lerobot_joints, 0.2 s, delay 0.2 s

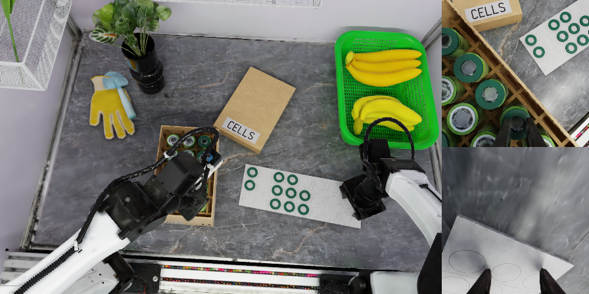R joints 2 90 48 -54 -1 67, 215 -297 18, -10 0 -99, -91 -41 9, 50. L joints -43 64 56 -50 0 -1, 206 110 169, 36 -35 -86, -68 -73 1, 17. Camera 43 53 901, 34 2 -94, 6 -100 0
{"right_j1.pos": 2.1, "right_j2.pos": 90.1, "right_j3.pos": 47.5, "right_j4.pos": -54.1, "right_j5.pos": -0.5, "right_j6.pos": 67.0, "right_grip.pos": 55, "left_j1.pos": -43.5, "left_j2.pos": 64.4, "left_j3.pos": 56.2, "left_j4.pos": -50.5, "left_j5.pos": -0.3, "left_j6.pos": -0.6, "left_grip.pos": 19}

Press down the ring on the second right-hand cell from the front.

{"right_j1.pos": 2.2, "right_j2.pos": 90.3, "right_j3.pos": 47.2, "right_j4.pos": -53.9, "right_j5.pos": -0.5, "right_j6.pos": 67.5, "right_grip.pos": 55, "left_j1.pos": -43.4, "left_j2.pos": 64.1, "left_j3.pos": 54.6, "left_j4.pos": -50.6, "left_j5.pos": -0.4, "left_j6.pos": -0.6, "left_grip.pos": 19}
